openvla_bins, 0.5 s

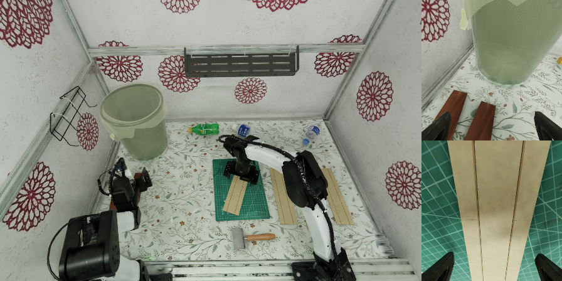R 130 175 962, 1 64 77, 94 25 -22, 94. L -318 136 889, -23 -50 84, 96 -28 9, 94. Camera 878, -2 -64 -77

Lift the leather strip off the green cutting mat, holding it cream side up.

128 131 131 128 128 128 255 128 128 128 128 128 128 255
